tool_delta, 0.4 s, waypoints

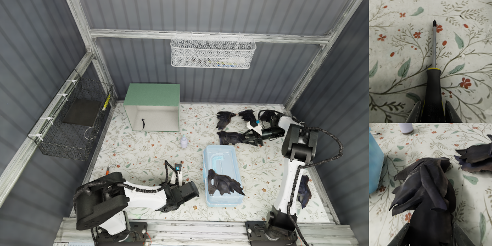R 345 841 565, -86 50 10, 19 12 97, 46. L -27 854 311, 6 75 66, 99 1 -10, 25. Camera 877, 1 78 62, 100 -1 0

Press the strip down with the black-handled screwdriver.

R496504503499500498523 L497501500499498500525
